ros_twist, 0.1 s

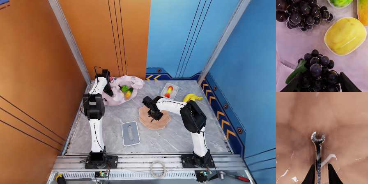R 311 -69 29, 15 -15 -98, -66 -75 1, 23. L 500 312 102, 22 -1 -98, -55 -83 -12, 67. Camera -142 78 876, 65 -1 -76, -1 -100 0

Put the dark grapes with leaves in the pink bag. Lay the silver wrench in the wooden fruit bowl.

right_twist: {linear: {x: 0.000, y: 0.000, z: 0.000}, angular: {x: -0.02, y: 0.00, z: 0.00}}
right_gripper: {position: 0.024}
left_twist: {linear: {x: 0.010, y: 0.015, z: -0.047}, angular: {x: 0.00, y: 0.00, z: 0.00}}
left_gripper: {position: 0.056}
